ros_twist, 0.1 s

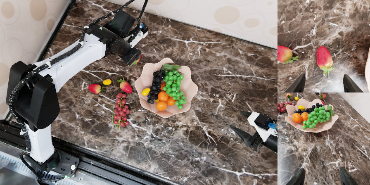R 340 -280 151, 39 75 -53, 92 -37 14, 57. L 494 158 88, 39 -21 -90, -49 -87 -1, 60. Camera 156 14 748, 27 9 -96, 33 -94 0

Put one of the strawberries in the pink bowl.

right_twist: {linear: {x: 0.000, y: 0.000, z: 0.000}, angular: {x: 0.00, y: 0.00, z: 0.00}}
right_gripper: {position: 0.057}
left_twist: {linear: {x: 0.023, y: -0.009, z: -0.104}, angular: {x: -0.04, y: 0.00, z: 0.46}}
left_gripper: {position: 0.060}
